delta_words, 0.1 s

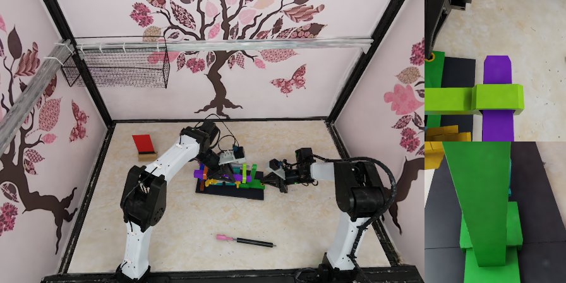R 209 851 496, -88 46 13, 15 1 99, 2. L 68 741 445, 70 68 -23, -12 -21 -97, 15. Camera 894, 0 77 64, 100 0 0

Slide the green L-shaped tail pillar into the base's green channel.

R left 5 down 9 near 4 ccw 1 tipleft 2 open 1 L right 0 close 15
